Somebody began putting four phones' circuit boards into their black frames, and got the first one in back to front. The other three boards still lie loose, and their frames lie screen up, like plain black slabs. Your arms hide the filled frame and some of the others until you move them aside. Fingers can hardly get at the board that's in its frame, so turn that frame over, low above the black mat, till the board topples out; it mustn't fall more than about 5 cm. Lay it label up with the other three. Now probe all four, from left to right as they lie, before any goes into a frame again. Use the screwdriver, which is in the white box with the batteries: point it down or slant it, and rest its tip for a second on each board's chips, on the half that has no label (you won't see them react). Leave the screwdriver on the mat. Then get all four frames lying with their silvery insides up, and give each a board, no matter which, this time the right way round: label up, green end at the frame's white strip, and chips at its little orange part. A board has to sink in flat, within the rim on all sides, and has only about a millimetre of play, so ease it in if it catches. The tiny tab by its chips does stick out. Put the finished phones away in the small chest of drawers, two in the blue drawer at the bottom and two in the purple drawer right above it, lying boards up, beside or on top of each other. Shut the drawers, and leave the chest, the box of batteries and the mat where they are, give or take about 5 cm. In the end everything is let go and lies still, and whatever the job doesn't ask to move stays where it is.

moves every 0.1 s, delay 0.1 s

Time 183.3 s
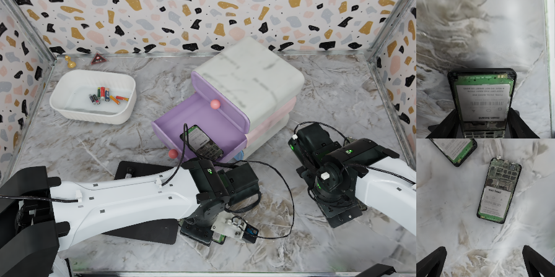C560 R570656301530595513529504404088 L499665286497600500460499408057

R534535510502519498500 L524516508502500495490
R519527505501510498500 L514512505502499496490
R511522501500505498500 L510510503502499497490
R507517497499502498500 L505508501
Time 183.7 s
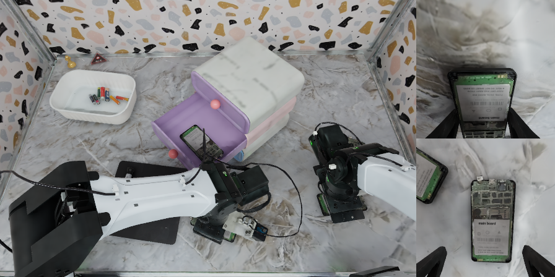C560 R578666303531595508514503401088 L503670288499600501460500408057

R507514494498501497500 L501507499500499500490
R507509491497501497500 L502504500
R507505490496501497500 L503502500
R507501491497501497500 L504500501
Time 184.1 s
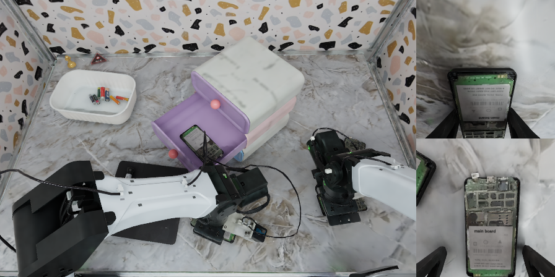C560 R578671302532595507513503401088 L502672287498600500460499408057

R506500491497501497500 L504499501
R506500491497501497500 L504499501
R506499492497501497500 L504499501
R506499492497501497500 L504499501
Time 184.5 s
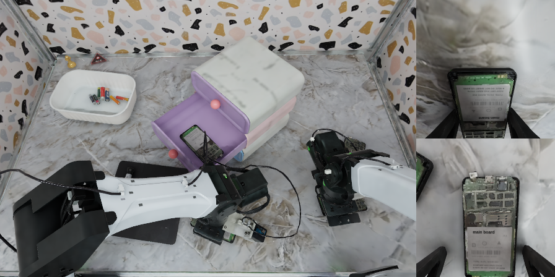C560 R578671302532595507513503401088 L502672287498600500460499408057

R506499492497500497500 L504500501
R506499492497500497500 L504499501
R505499493497500498500 L504499501
R504499495 L504499501
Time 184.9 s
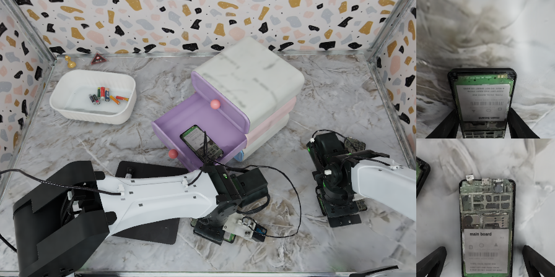C560 R579672301533594505512501401088 L503672287498600500461499408057

R502499498 L503499501
L502499501
hold
hold
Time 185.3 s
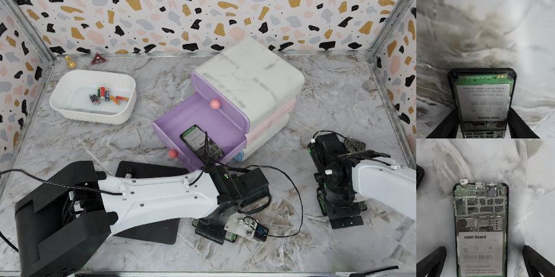C560 R580671300534594503512499401088 L504672287499600501461500408057

hold
hold
R499499501500500500460 L499499500500501500525
R499499501500500500460 L499500500500501500525
R499499501501500500478 L499498500500501500522
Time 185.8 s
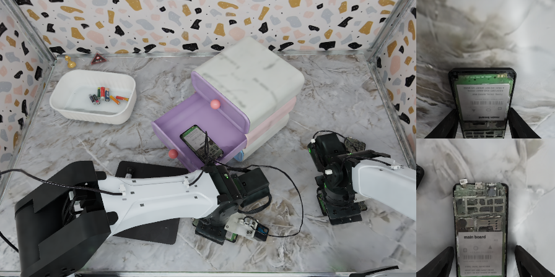C560 R580671300534594503512499401057 L504672288499600501461500408080

R499499501501500500492 L499497500
R499500501501500500492 L498491499
R499500501501500500492 L496485498500500501500
R499498501 L494474494500498499500
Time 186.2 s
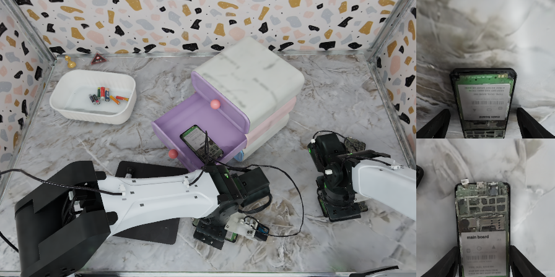C560 R580671300534594503512499401057 L504672288499600501461500408080

R500497501501500500460 L493463489500496495500
R501492499500500500490 L486453479502491487464
R501486497499500500490 L480449470503486480464
R499476489496499499490 L466453462503480474481
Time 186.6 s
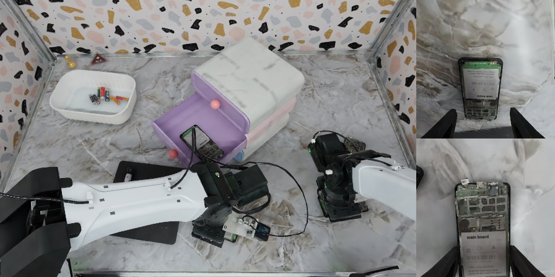C560 R580671299534594503512499401057 L502661284506600503465505407054

R497467483493497499490 L464456463503475470500
R488459477493491498490 L464462474503472466500
R479455472493486498490 L468465485503470464500
R466453468495478498490 L475470503502470461500
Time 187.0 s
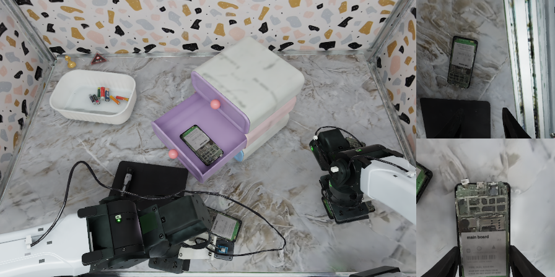C560 R576660295535594503521496402057 L486646271538592513492517402045

R459452467496475498490 L481472516501472460500
R451453470497470498490 L489472537503474457500
R447453475498468499490 L494470552506476455500
R442456482499465500490 L497469566511480456500
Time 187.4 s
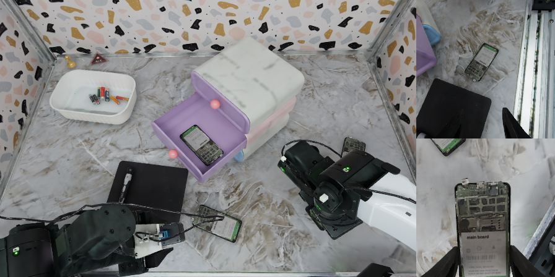C560 R561646289532594515551496414057 L478639277562573529524518405045

R438457488500463501490 L499468573515483458500
R432462497500459501490 L499472575517486464500
R427465504500455501490 L500475573519489469500
R425469516500450501490 L501485561514492477500
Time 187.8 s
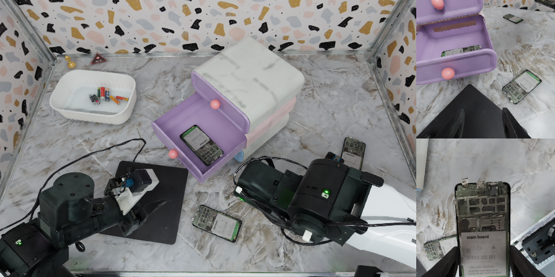C560 R535631286517594530585501447057 L472639303570547554557509419045

R424472523501446501490 L499492552510492481500
R426478534501444502490 L499496534506494487500
R426483541501443502490 L497501521502495491500
R431489549500443502490 L499495510503498494500
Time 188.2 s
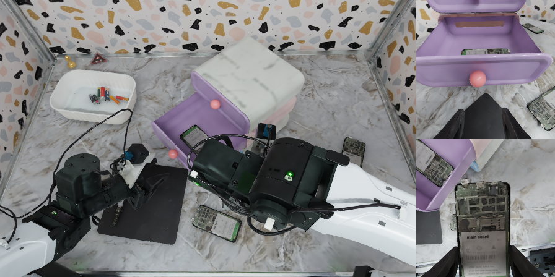C560 R515623294502594535600500495057 L471646316569543559565501424045

R436494557500444502490 L499494505504499495500
R443499560500446503490 L499491502505499496500
R447502562501449503490 L498492502505499497500
R456506557503457504490 L498494501504499497500
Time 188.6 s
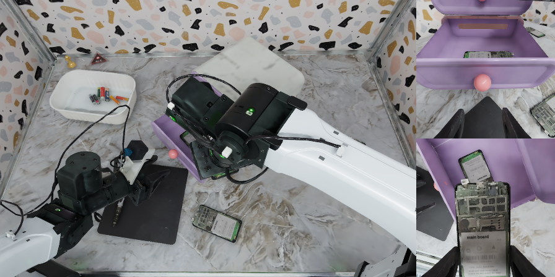C560 R501623313489595530592498540057 L472646317569541559565500424045

R464508552504465505490 L498495501504499498500
R476513538505476506490 L498494501503499498500
R483514530505484507490 L499494501503500498500
R486519521505490508490 L499495501
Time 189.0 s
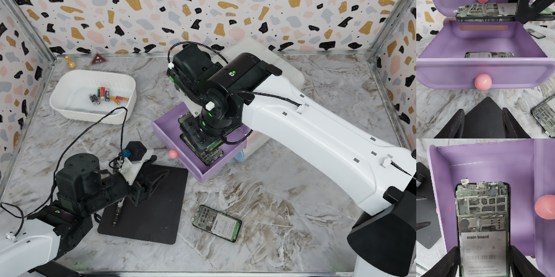C560 R497628327483594528579496561057 L471645317569539561566500425045

R487526517504493508490
R487529512503495508490
R485526510503496509490
R484522509503497509490
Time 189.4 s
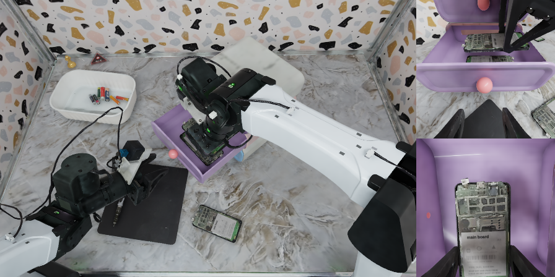C560 R499640328484595527577495564057 L471644317570537561565501424045

R485520507503497508490
R487515506502498508490
R488512504501498507490
R488506504501498506490
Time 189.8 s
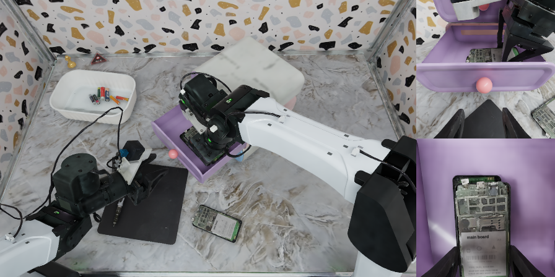C560 R499648327484595526577495564057 L471644317570537561565501424045

R489503503500498506490
R489501503500498506490
R489502503500498506490
R489501503500498506490
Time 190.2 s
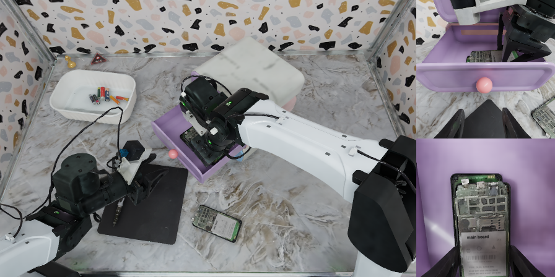C560 R499648327484595527577495564057 L471644317570537561565501424045

R489501503500498506490
R489500503500498506490
R489500503500498506490
R491500503500498505490
R494501502500499503490
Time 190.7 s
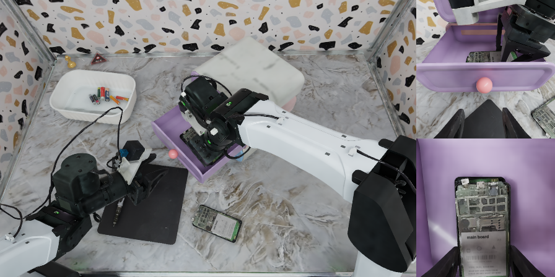C560 R497648328480594527576498565057 L471644317570537561565501424045

R497502501
R499502500
R500502500
R500502500
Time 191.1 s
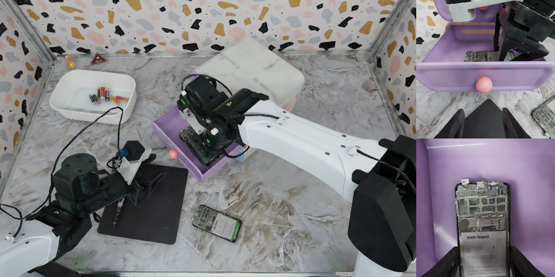C560 R496648328478594527576499566057 L471644317570538561565500424045

R500502500
hold
hold
hold
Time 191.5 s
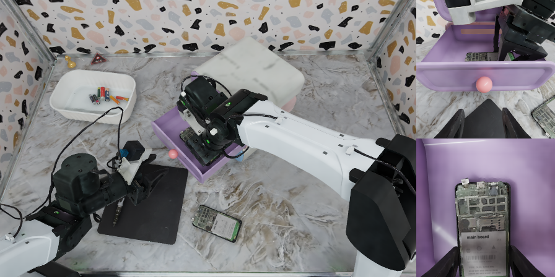C560 R496649328479594526576499566057 L471644317570538561565500424045

hold
R500499500500500500514
R500499500500500500510
R500497500500500500509
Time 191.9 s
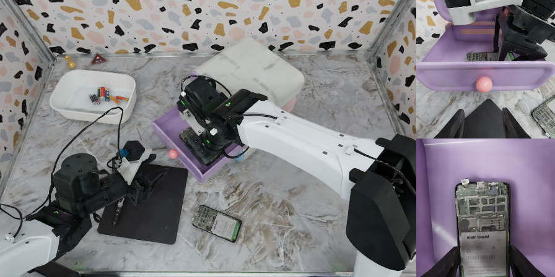C560 R496649328479594526576499566067 L471644317570538561565500424045

R500495500
R504488496498500498500
R508481492496500497500
R509470489495500496500
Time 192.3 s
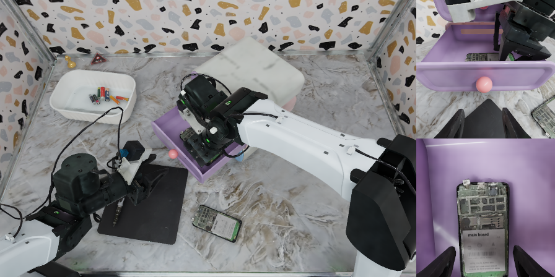C560 R496646328479594525576499565067 L471644317570538561565500424045

R511462485495500495500
R507456483496500495500
R504454480496501495500
R506451476497503496500
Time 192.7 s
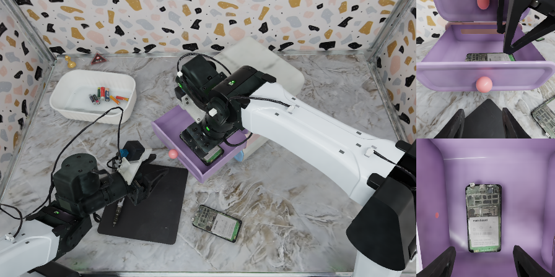C560 R497632327480595525576499565067 L471644317570538561565500424045

R508452471497505496500
R522453477498509496500
R535449485500513498500
R548452504502515501500
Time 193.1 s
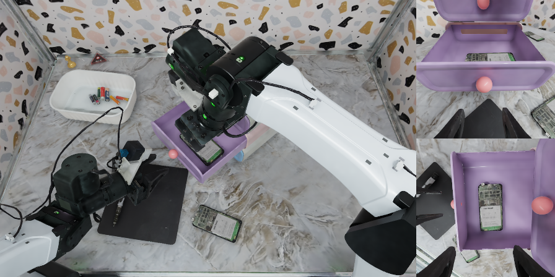C560 R497616322480595525578500562067 L471644317570538561565500424045

R557453519504516504500
R565462537507515505500
R563471545508512505500
R553486545507508504500
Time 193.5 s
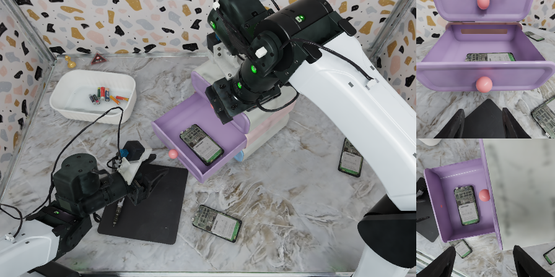C560 R514607332483593532588500548067 L471644317570538561565500424045

R542494546508504504500
R523504538507501504500
R510514532505499502500
R498524520502498501500
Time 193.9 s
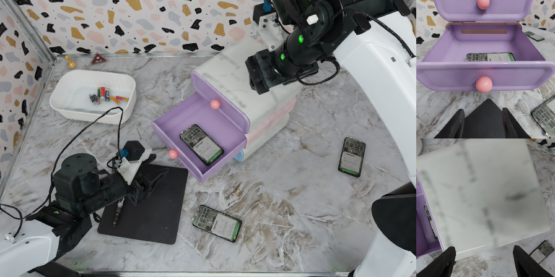C560 R530606347484590540592499538067 L471644317570538561565500424045

R494527514500497501500
R492524508499497501500
R494518507
R495513504500499500500 L503500502
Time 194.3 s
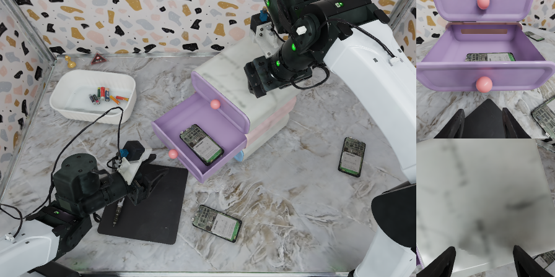C560 R529613349484591538592499540067 L471644317570538561565500424045

R497511501499499500500 L505500503
R498507500 L511497509
R498507499 L515493517503498499500
R498507498 L520486523505498498500
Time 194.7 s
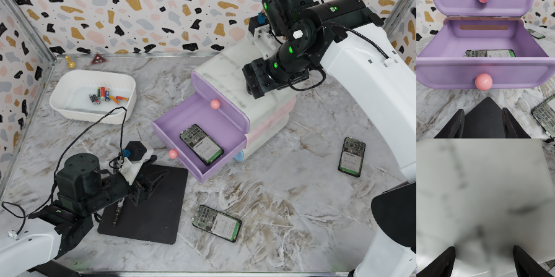C560 R528615350484591539592500540067 L472647317570541559565499424045

R498507498 L522481527508498497500
R499507498 L522478528509498495500
R499507498 L523478527509498494500
R499507497 L526479528510498493500
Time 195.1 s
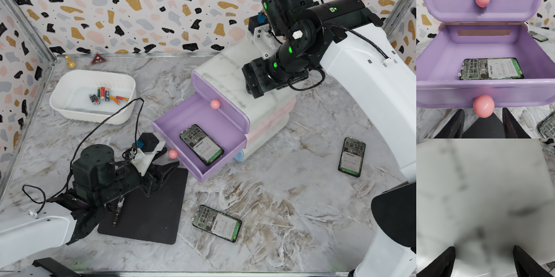C560 R528615351483590539592500540067 L478646323570538560565501424045

R500507496497499499500 L530479531510498492500
R502507495497499498500 L534479534510498491500
R503507495496500498500 L536480535510498490500
R503507495496500498500 L536482534509498491500
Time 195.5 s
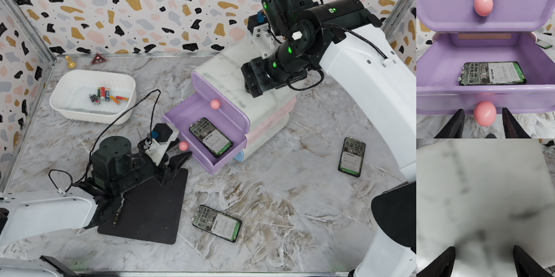C560 R528615351482590540592500540067 L487646331571534562565500424045

R502506495497500498500 L536485533508498492500
R501506496497499498500 L535488531506499494500
R501506496497499498500 L534491530505499495500
R502506497497500499500 L530491526504499496500
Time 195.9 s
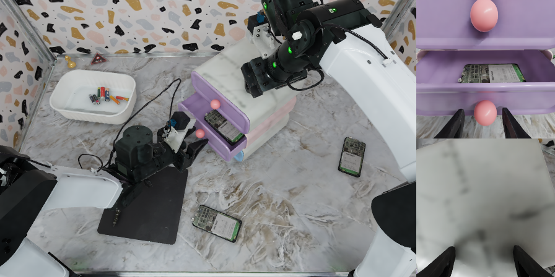C560 R528615351482590540592500540067 L495647339572530563565500424045

R502505497497500499500 L527492522503499497500
R502506496497500499500 L522491517502499497500
R501506496497499499500 L519492514502499498500
R502505496497499499500 L515494510
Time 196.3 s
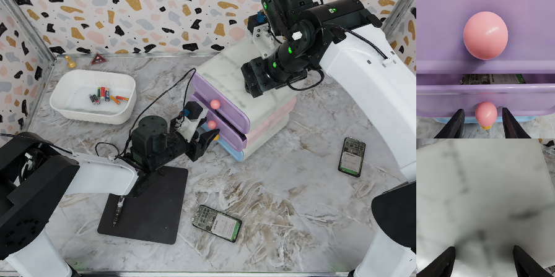C560 R528615351482590540592500540067 L503645346573527563565500424045

R502505497 L512496507501500498500
R501505496497500498500 L510497505
R501505496497499498500 L509497504
R502505496 L509496504
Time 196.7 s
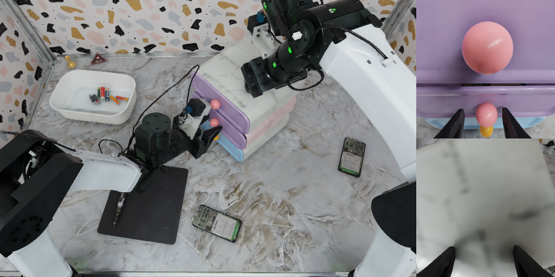C560 R528615351482590540591500540067 L503645346573527563566500425045

R502505497 L508495504
R502505497 L509495504
R502505497 L507495503
R502505497 L506495502
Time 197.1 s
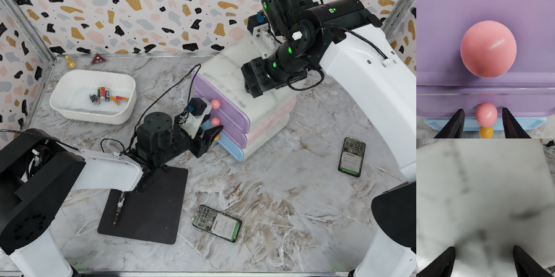C560 R528615351482590540591500541067 L505645347573527563566500425045

R501505497 L504495501
R501505498 L502495501
R501505498 L501496501
R501505499 L501496501
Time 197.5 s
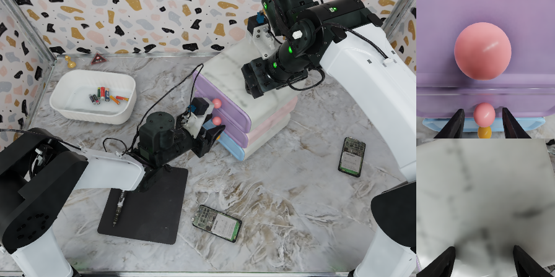C560 R528615351482590539591500541067 L505645347573526563566500424045

R501505499 L501496501
R501505499 L501496501
R500505499 L501496501
R500505499 L500497501
R500505499 L500498501
R501505499
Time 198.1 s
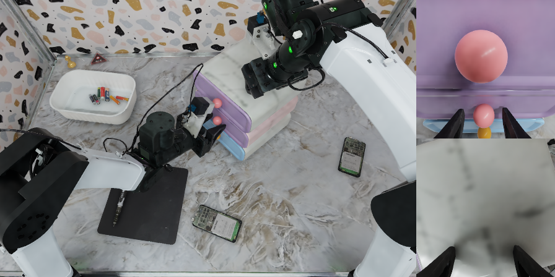C560 R528615350482590539591500541067 L506644347573525563565500424045

R501505499
R501505499
R500505499 L495500498
R500505499 L491500495501499500500
R501505499 L481496487503499499500
R501505499 L473492478504500498500
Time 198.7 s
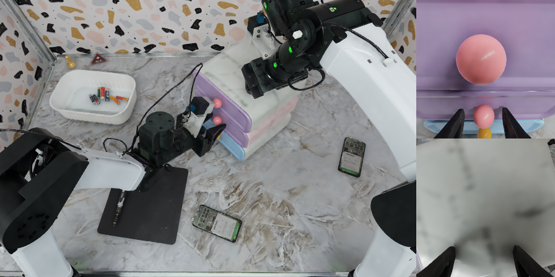C560 R528615350482590539591500541067 L506643347573523564565500424045

R501505499 L469502473504500498500
R501505499 L469508477505501498500
R501505499 L476532483502501500500
R500505499 L483552488499501503500
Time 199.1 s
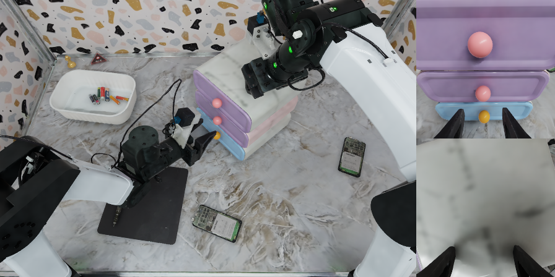C560 R528615350482590539591500541067 L499643341574516565566502425045

R500505499 L488563489494501506500
R500505499 L488560489491501508500
R501505499 L489535491494501506500
R501505499 L490519493496501505500
